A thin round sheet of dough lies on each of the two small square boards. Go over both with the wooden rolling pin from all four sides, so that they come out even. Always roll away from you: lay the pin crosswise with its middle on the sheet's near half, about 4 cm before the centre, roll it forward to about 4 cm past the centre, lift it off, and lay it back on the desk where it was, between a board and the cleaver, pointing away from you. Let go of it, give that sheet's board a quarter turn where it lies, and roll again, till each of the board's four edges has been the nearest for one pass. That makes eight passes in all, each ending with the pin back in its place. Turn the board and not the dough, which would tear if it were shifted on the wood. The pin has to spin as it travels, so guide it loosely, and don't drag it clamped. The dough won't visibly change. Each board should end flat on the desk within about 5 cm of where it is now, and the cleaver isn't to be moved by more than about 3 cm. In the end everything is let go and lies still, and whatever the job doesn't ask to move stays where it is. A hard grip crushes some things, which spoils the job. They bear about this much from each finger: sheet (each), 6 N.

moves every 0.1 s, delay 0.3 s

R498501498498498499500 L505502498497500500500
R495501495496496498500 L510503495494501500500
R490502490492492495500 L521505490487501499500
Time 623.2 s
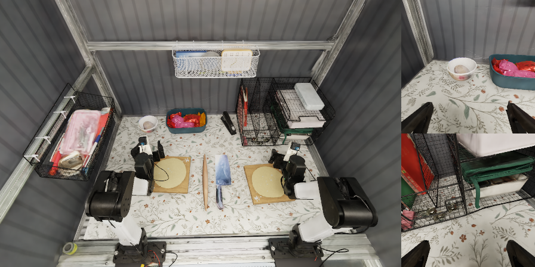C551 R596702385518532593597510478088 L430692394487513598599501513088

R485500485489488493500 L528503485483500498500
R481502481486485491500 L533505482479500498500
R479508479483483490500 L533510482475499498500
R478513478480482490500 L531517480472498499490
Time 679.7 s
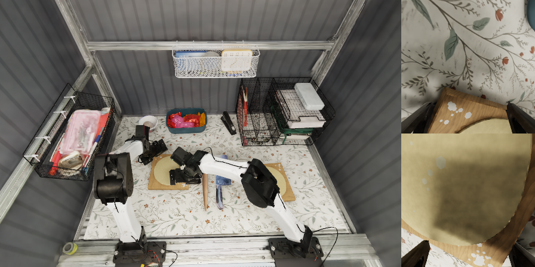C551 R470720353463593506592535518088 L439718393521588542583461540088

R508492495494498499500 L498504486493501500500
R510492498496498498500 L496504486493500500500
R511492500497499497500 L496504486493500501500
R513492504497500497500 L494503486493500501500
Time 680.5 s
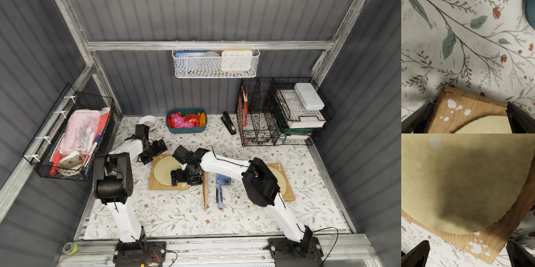C551 R472719351463593496591537519088 L439717393523588541584461538088

R505497501 L495506486494499502500
R504497502 L495506486494499502500
R504497502 L495505488494499502500
R504497503 L495504490496499502500
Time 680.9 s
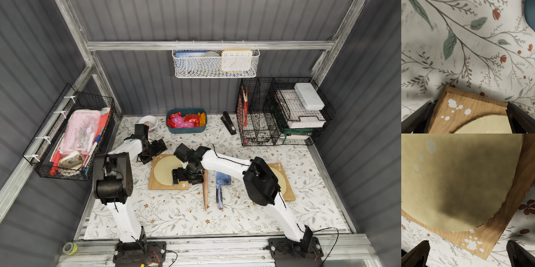C551 R474718351464593494591537519088 L439716393523589540584461538088

R503498503 L496503494497499501500
R503499503 L498501497
R502499503 L499500498
hold
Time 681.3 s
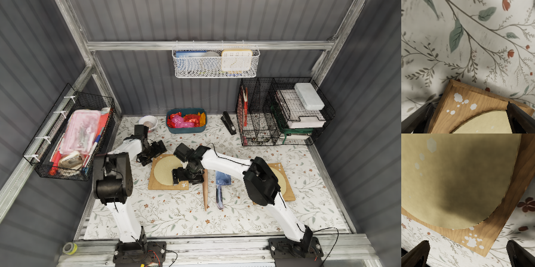C551 R474718351464593494591536519088 L438718390523590536584463540088

hold
hold
hold
hold
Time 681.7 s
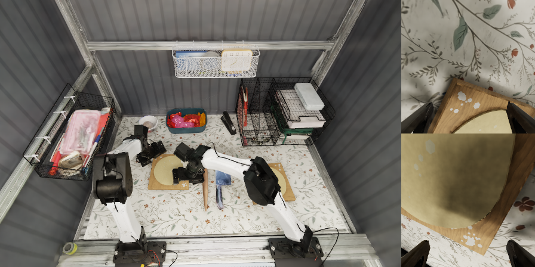C551 R474718351465593494591536519088 L437718390522591535584464541088

R500495500 L500496500
R500490500 L500492500
R508478499501499499500 L507483497500502501500
R517467500503497499500 L513474495499503502500
R531466499505495497500 L522473493499505503500
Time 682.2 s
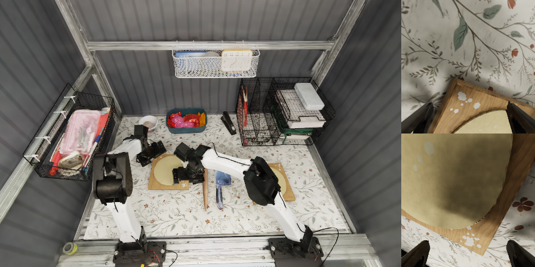C551 R475717351465594494592535519088 L437718389522591535584464541088

R541466500507493497500 L530476491498507504500
R548473498507491496500 L533483487496507504500
R536486497505493496500 L523490489496504503500
R535495496505492496500 L521492490496504503491
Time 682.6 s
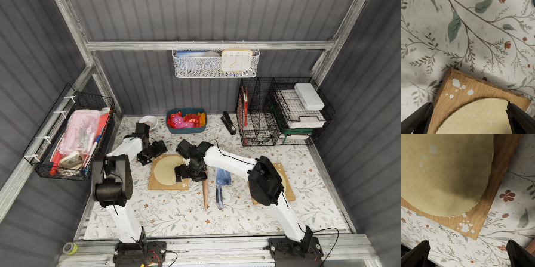C551 R479711352467594496592533522088 L441713387521592533586467539088

R537501495506491495500 L523493489497504504491
R545501495507490495500 L529492488497505505495
R532495500507492498500 L525492492498504503500
R531492503508492499500 L524492492498503503488
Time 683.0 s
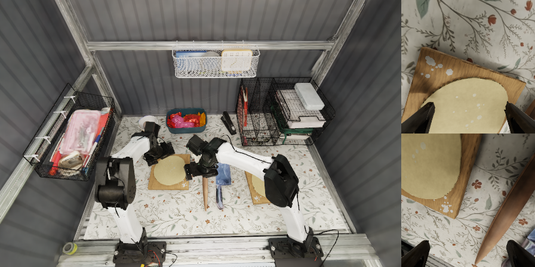C551 R492706352471596499591528530088 L449711383520594527590472533082

R532494502509491499500 L523492491497503504488
R542498499508490496500 L528493489497504505493
R532497500507492497500 L524493491498503503500
R531496502507492498500 L524496490497503503488
